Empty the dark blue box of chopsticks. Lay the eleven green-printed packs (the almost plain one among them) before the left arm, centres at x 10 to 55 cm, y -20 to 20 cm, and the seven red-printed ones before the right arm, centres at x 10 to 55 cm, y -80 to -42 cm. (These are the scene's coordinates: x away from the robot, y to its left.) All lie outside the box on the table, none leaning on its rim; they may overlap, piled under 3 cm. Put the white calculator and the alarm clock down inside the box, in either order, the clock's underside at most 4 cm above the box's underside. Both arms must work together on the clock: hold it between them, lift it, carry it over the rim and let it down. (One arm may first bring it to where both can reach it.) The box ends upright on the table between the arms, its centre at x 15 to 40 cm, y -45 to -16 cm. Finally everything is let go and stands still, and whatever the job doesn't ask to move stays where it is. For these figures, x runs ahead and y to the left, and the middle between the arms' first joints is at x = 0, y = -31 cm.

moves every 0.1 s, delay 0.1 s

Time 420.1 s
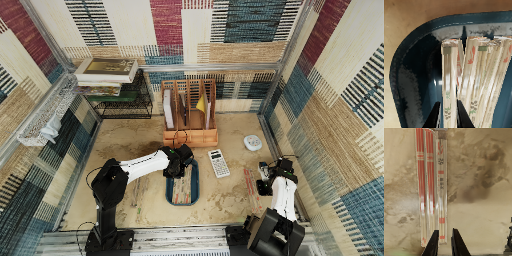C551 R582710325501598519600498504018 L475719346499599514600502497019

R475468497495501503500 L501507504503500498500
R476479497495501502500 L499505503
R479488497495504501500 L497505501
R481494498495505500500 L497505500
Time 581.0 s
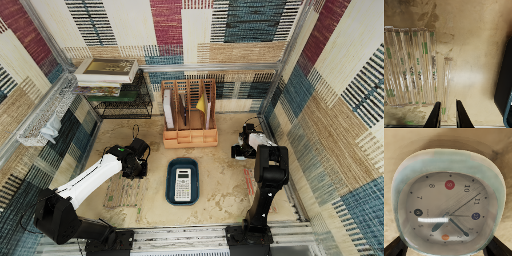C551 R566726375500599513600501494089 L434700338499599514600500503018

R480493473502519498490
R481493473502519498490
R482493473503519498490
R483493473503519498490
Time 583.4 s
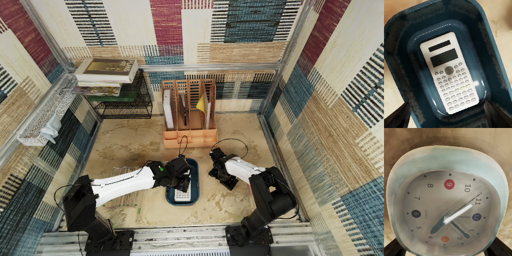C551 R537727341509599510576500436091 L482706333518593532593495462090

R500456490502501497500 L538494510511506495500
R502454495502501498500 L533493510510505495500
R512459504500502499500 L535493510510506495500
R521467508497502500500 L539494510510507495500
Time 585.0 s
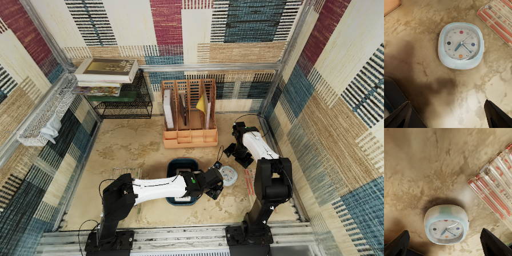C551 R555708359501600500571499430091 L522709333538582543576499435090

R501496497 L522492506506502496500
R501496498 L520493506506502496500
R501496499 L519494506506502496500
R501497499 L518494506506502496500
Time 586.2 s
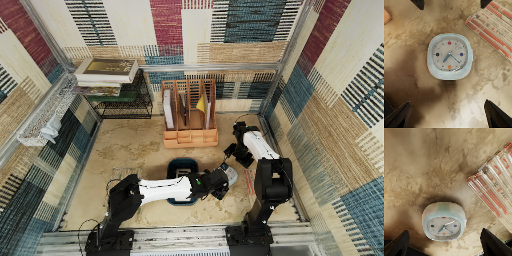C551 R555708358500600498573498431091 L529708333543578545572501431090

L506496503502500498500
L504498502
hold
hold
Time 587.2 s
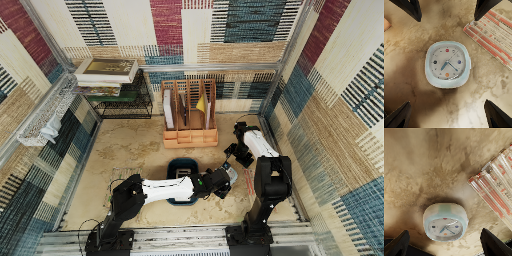C551 R555710359496600494572499431091 L532710335544577547572501431091

R490530495493498508500 L506527512
R492530496496498505500 L505525512
R495531496498499503500 L505522510
R497530496 L504520508
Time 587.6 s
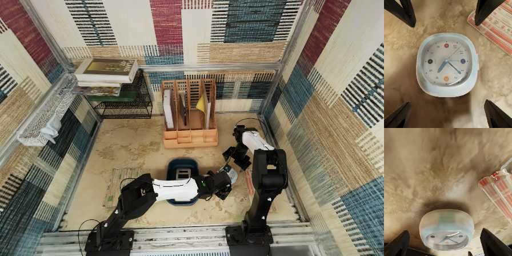C551 R553718358489599487572499431091 L534719337543577547572502431091

R498527498 L502519506
R498519499 L499514504
R498512498 L497510503
R499508496 L495507502
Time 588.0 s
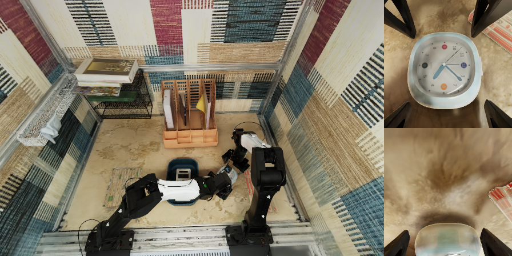C551 R552724358489598487572499431091 L536723338544576548572501431091

R499507494 L494507502
R497507491 L496508505
R495507489 L498509507
R494505489 L501508508
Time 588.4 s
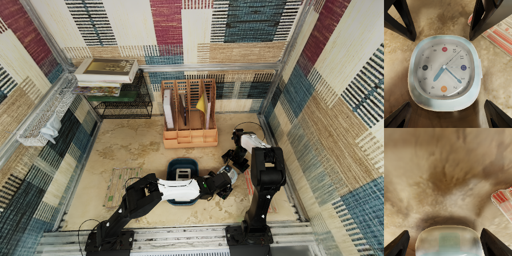C551 R552725358488598487572499431091 L536723339545575548572501431091

R494502492 L505505507
R493501493 L506500506
R491499493 L506499506
R491498493 L503501505
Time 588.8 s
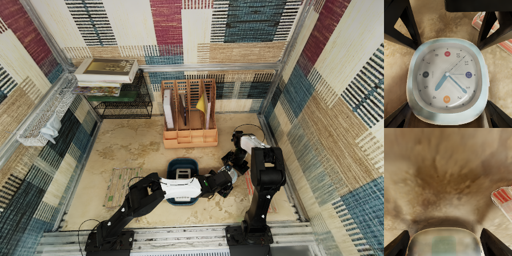C551 R552727356488598485573498431091 L538725342545575549573501431091

R493497495 L501503503
R495496496 L498503502
R495496496 L498503502
R495495496 L498503501
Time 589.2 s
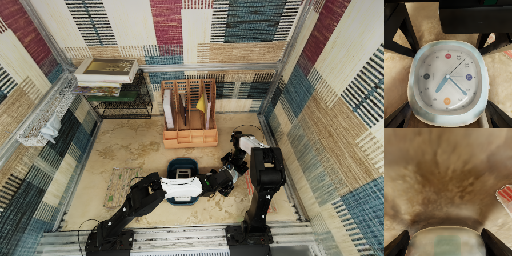C551 R551727355488598485573498431091 L539724342545575548573501431091

R495495496501500500495 L498503502498500501495
R495496496501500500495 L498503501498500501495
R496496496500499501495 L499503501498500500495
R496497496499499501505 L499503501499500500505
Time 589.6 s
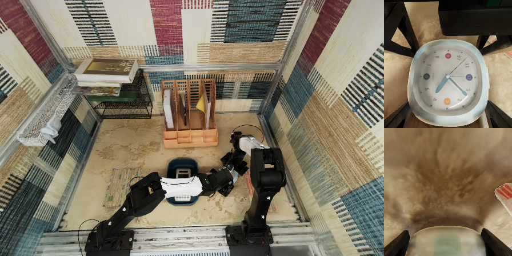C551 R551727355490599487572499431091 L539724342544576547572501431090

R496497496 L499503501
R496497496 L500503501
R496497496 L499503501
R496497496 L500503501
R496498496 L500503501
R497498496 L500503501
R497498496 L500503501
R497498496 L500503501
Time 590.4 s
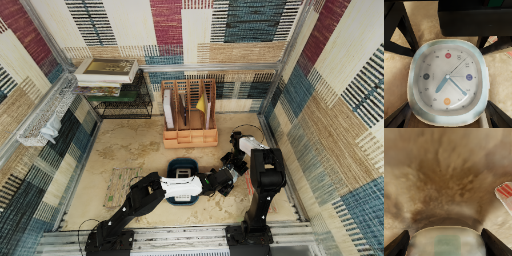C551 R551727356490599488572499431091 L539724342544576547572501431090

R497498496 L500503501
R499492497 L499496499
R501487499 L497489498
R500476499 L497479498
R500467499 L497468498
R500460498 L497458497
R500459498 L496450497
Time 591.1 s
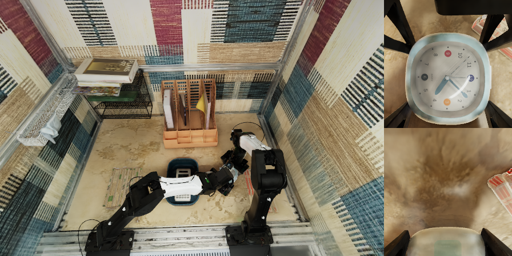C551 R551719356490599487573499431090 L538721343543577547572501431090

R497461499499499501500 L494447496500498499500
R495464500499498501500 L492446496500497498500
R489471500499495500500 L486450495501495498500
R484476500499494500500 L481454494501493497500
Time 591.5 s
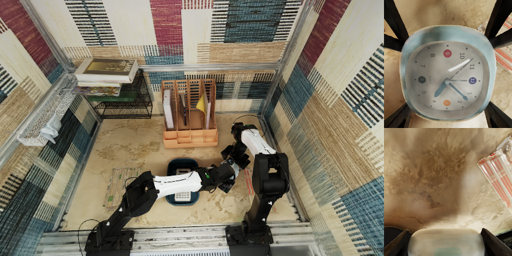C551 R548707356489598486574499433089 L537711343541578547574502433089

R476486500500491500500 L475464493502490497500
R472494500500489500500 L472472492502488497500
R469499500500488500500 L470477493503487496500
R468501501499487499500 L470479494504486496500
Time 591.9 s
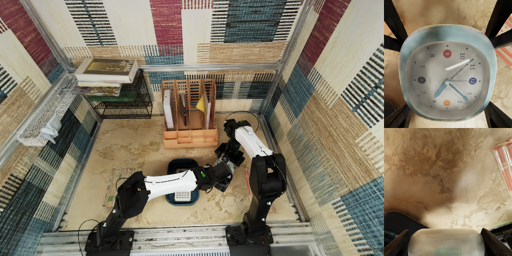C551 R538703355490598486581500441089 L528707341534580549580502440089

R468502502499487499500 L470480495504486495500
R468505504498488499500 L470480496504485495505
R468510505498488498500 L470480497504485495500
R468512506498489498500 L470478497505484495500
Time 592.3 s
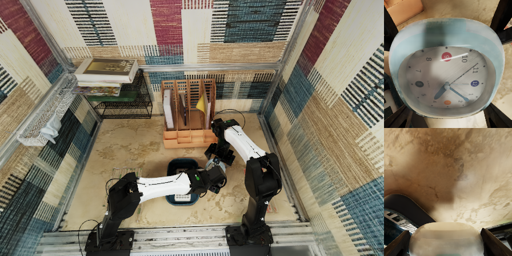C551 R526700353491598485589501455089 L518708339527581552587503450085

R468512506499489498505 L470476498506483494505
R467511507499489498500 L470475499507483494500
R466512507499490498500 L469475499507483493500
R466513508499490498500 L470474500507483493500
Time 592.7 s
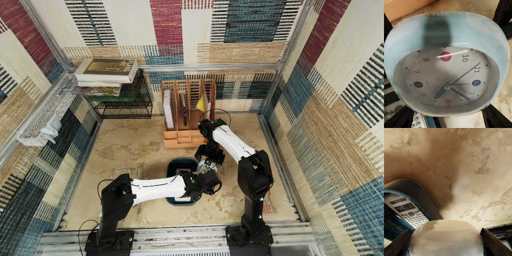C551 R516700352493598483594501466088 L510708337519581555592505461083

R465514508499490498500 L469475500508483493500
R464515509500490498500 L468476501508483494500
R463516508501490498500 L468478501509483494500
R462516508503490498500 L467479502511483494500
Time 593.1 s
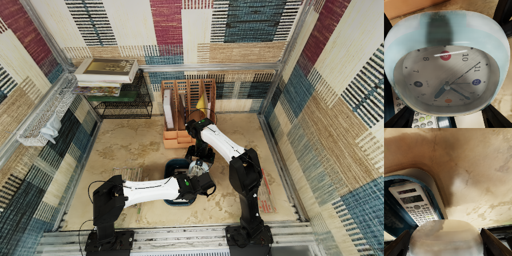C551 R503699351496598483598501481088 L500708335511581557597504475082

R463516508505490497500 L469480502513483494500
R467515509506491497500 L472479503514484494500
R474515510506493497500 L478479504514487494500
R479515512505496498500 L482478505514489494500
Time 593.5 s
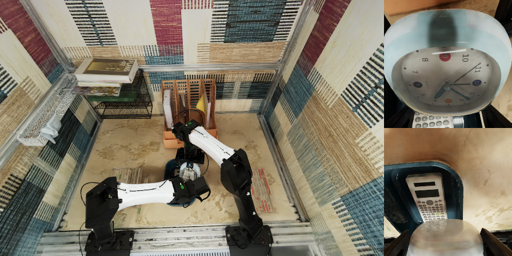C551 R494699350498599486600501493088 L492709334504579561599505487081

R482516513505497498500 L485477505514491494500
R485517514505498498500 L487478506513491494500
R486518515505498497500 L489478506513492494500
R487518516505499498500 L489478506512493494500
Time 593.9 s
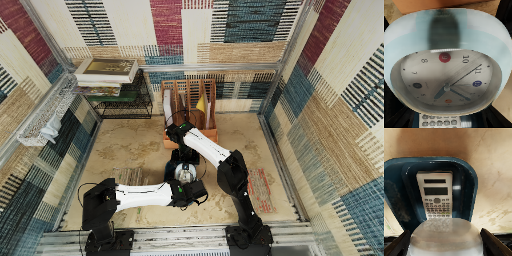C551 R488699348499599488600501499088 L487709333500576565600506494081

R487518516505499498500 L489478506512493494500
R487519516505499498500 L490478506512493495500
R487518517505499498500 L490478506512494495500
R489518518505500498500 L492478505512495495500
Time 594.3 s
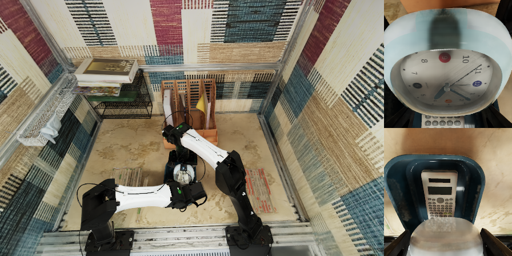C551 R486699348500599489600500502088 L486709333498575566600505497081

R491519518504501498500 L493478506511496495500
R495518518504502498500 L496477506510496495500
R496518518504502498500 L496477506510497495500
R496518518504502498500 L497477506510497495500
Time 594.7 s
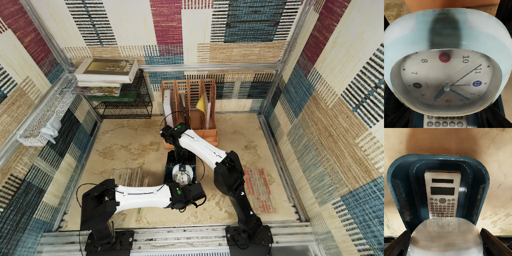C551 R485699348500599490600500504088 L485710333497575567600506499081

R496518518504502498500 L497477506510497495500
R496517517504502498500 L496477507510497496500
R498514514503502499500 L497480506509497497500
R499506512504502500500 L497492502504499500500
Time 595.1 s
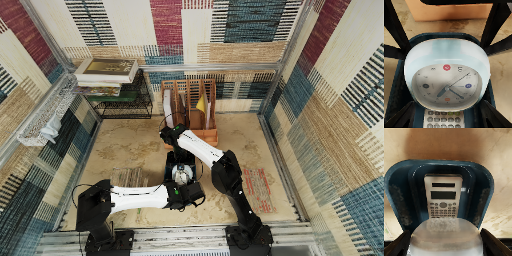C551 R484704349502599488600498503088 L485702335500568574600498502081

R500497511505502501500 L496506497499500504500
R502496508504501501500 L497512495497501505500
R503495506 L497512495496502505500
R503495503 L497512496496502505500
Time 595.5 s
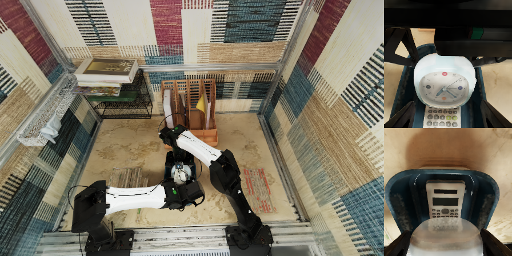C551 R482705351501600492600499503088 L484701335499566575600497503081

R503495501 L497511497497501504500
R502495500 L498510497497501503500
R502495500 L499507497497501502500
R502496499 L500504498
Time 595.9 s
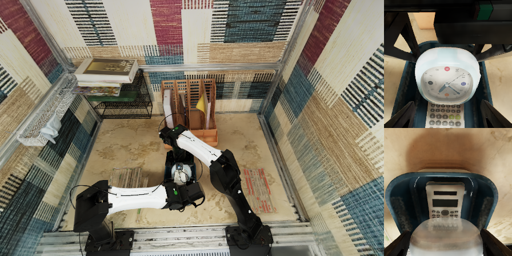C551 R483705352501600492600499502088 L483703335497567574600501503081

R501496499 L501501499
R501496499
R500497499
hold
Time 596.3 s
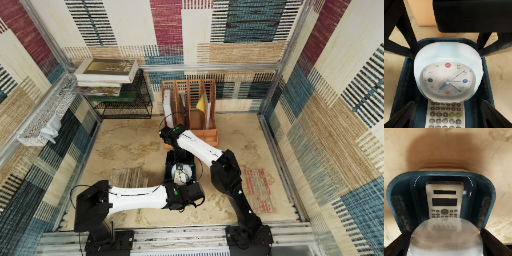C551 R483703352501600493600499502088 L484704334498568573600501502081

hold
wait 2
R502511500495500499500 L502507501496500499500
R503522500491501499500 L503514501492501499500
R503531500489501499500 L504522500490501500500
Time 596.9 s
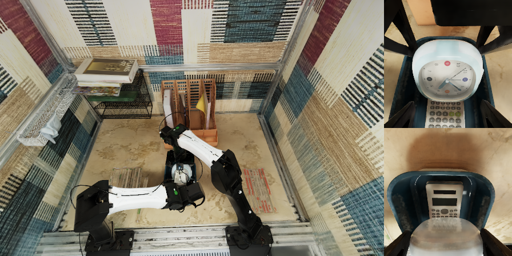C551 R483703352500600493600500502088 L484705334498570572600501501081

R501540498488501499500 L503524500491501499500
R499537496489499498500 L504517500494501498500
R497537495492499499500 L505515500497500497500
R495533497494499500500 L503516501
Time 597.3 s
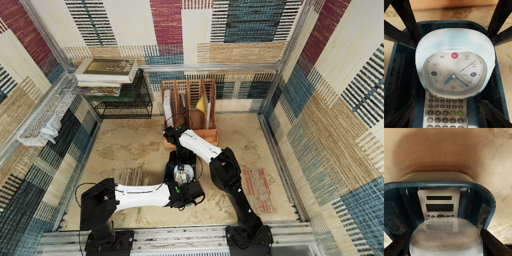C551 R486709353501599486600499500088 L484711334498576565600503500081

R495532497495499500500 L502519501
R496528497496499499500 L501515501
R496528497496499499500 L502511502
R497529496496499499500 L503508502
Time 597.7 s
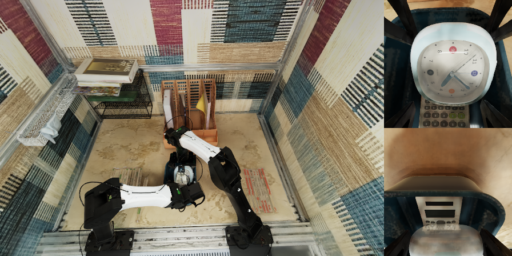C551 R485713353500599485600500500087 L484716333498576564600503500081

R497529496496499498500 L502510502
R497529496496499498500 L500512502
R497528497496499498500 L500512502
R498529496496500498500 L499513501
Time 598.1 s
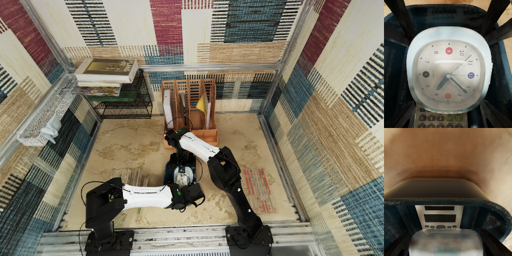C551 R485715353499599486600501500087 L485718334499576565600501500081

R498528495495500498505 L499509501
R499526494495500497500 L499507501
R499523493494499497500 L499507501
R499523493494499497500 L499507501
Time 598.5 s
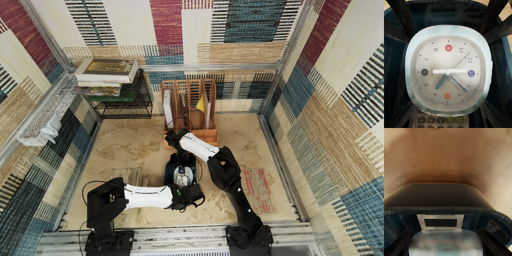C551 R485717354499599487600502500086 L485719334499576565600501500081

R499523493494499497500 L499507501
R499523493494499497500 L499507501
R499522492494499497500 L499506501
R499518491494500497500 L499506501
R499512489494500498500 L499506500
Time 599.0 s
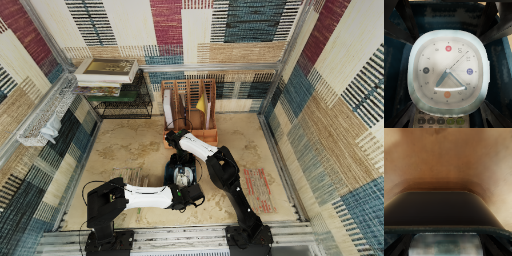C551 R485720355499599487600501500086 L485719334499576565600501500081

R500509488494500498500 L499506500
R500507487494499498500 L499506500
R500506487494499498500 L499506500
R500506487494500498500 L499506500
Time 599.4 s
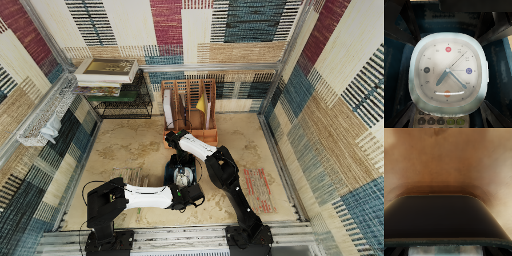C551 R485721355500599487600500500086 L485719334499576565600501500081

R500504490494500498500 L499506499499500500514
R500502493494500498500 L499506498499500500511
R499501495495499499500 L499505496499500501507
R499498501 L499502495
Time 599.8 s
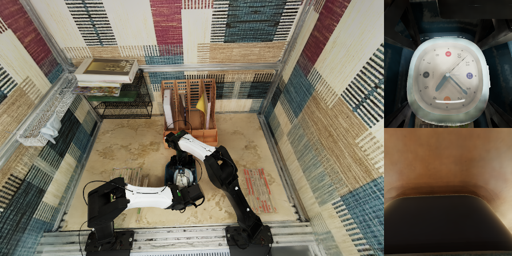C551 R485723354501598482600499501086 L485720334499576565600501501090

R500496503 L499499495
R500496504 L499498495
R500496504 L499496494
R500496504 L499495493
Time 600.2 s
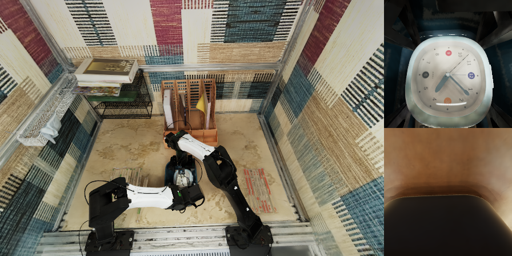C551 R485723353501598481600499501086 L485721333499576565600501501090

R500496504 L499491491
R500496504 L499488490
R500496504501501500514 L500483490
R500496503501501500506 L501478491
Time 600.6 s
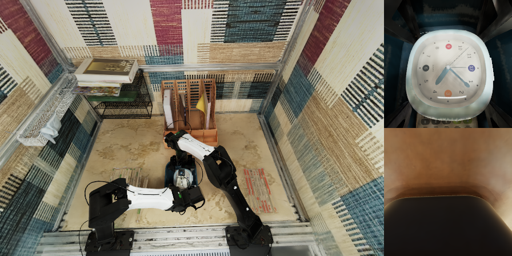C551 R484722354501598481600499501087 L484722331497577564600503501090

R500497504 L502469494502499497500
R501499505 L504461496502500496500
R501498506 L506453499505500495500
R501497506 L505449500507500495500
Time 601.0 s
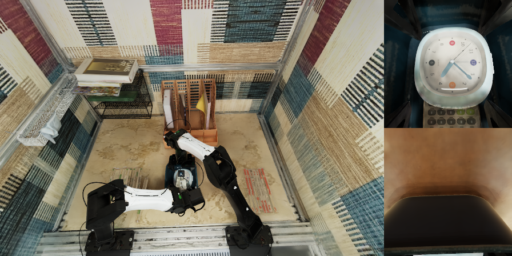C551 R484721354501598481600500501091 L483719329496577563600504500090

R502493506 L502450500511499496500
R502489505 L499452501515498497500
R502482503501500500500 L486461500510497498500
R503478501 L475467500504497497500
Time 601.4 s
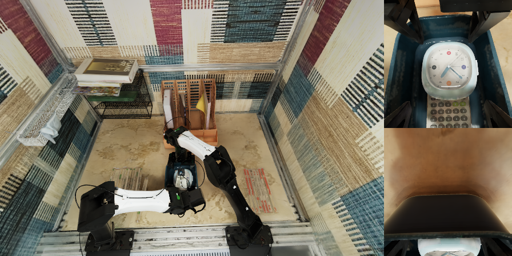C551 R483717356500598482600500501091 L484710328498573568600503499090

R503475500503500500500 L465472500499497497500
R503470500506500501500 L460478497496498498500
R501469499510499500500 L460485496493499499500
R499463501514499500500 L461489493491501500500
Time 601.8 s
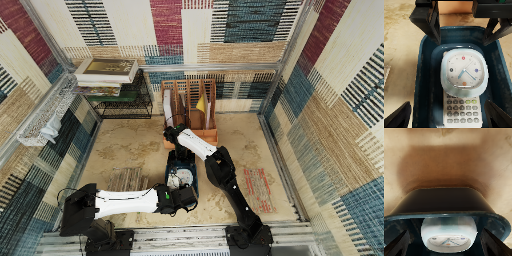C551 R484713356500598482600500501091 L475704328498574567600500502090

R510465500513499500500 L462490491490502500500
R521473498511500499500 L462490491490502499500
R533482499509501499500 L463490490490502499500
R534486502510501500500 L463491490490502500500
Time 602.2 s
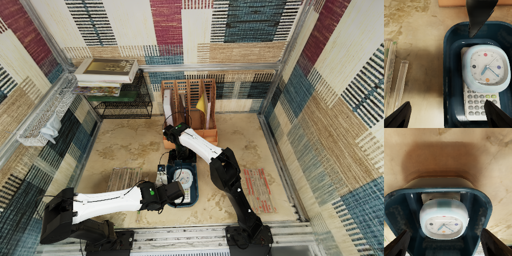C551 R488706353502599489600498503091 L462702327498580559600500503090

R534487507511501502500 L463492489489503500500
R532486509512501503500 L463493489489503500500
R520487510511500503500 L473494490492503500500
R518489509511499502500 L485495491495504500500
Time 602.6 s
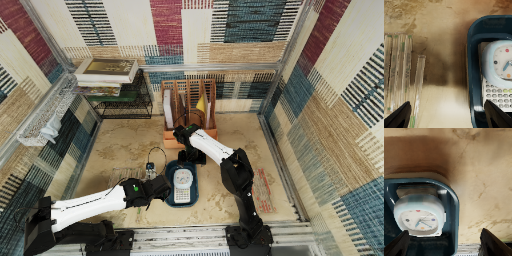C551 R499705352503600491600497501091 L452701325498585552600500504091

R517491508510499502500 L495497493497504500500
R519492505509499502500 L497497495
R514490506509499502500 L498495496
R512489508509500502500 L497495497
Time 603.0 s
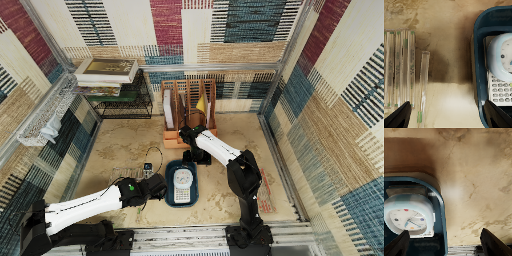C551 R505704352502600495600498501091 L450701324499587549600501501091

R510491507509500501500 L498495498
R511492505508500501500 L499496499
R512492506508500501500
R512491506508500501500
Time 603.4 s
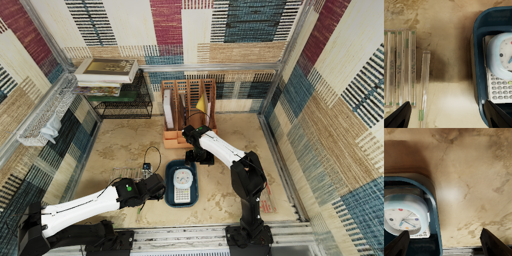C551 R507703352502600496600498501091 L449700323500587549600500500091

R511491506508500501500
R510491505508500501500
R507492506507500501500
R505492506507500501500
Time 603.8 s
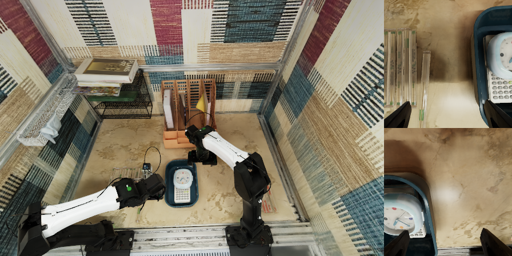C551 R510703352502600498600498501091 L449700323500587549600500500091

R503493506507500501500
R503493506507500501500
R503493506506500501500
R503493505506500501500
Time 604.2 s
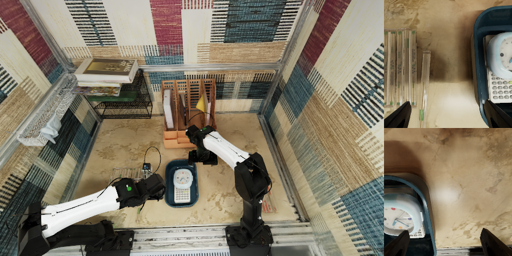C551 R510703352502600498600498501091 L449700323500587549600500500091

R502493505505500501500
R501496504504500501500
R500499503
R500502501
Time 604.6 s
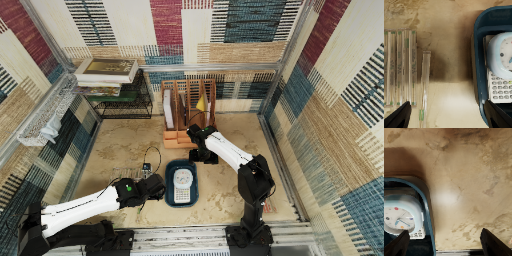C551 R511701353501600503600499502091 L449700323500587549600500500091

hold
hold
hold
hold
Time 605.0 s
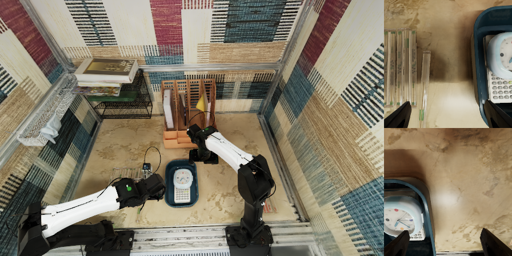C551 R511701354501600504600499501091 L449700323500587549600500500091

hold
hold
hold
hold
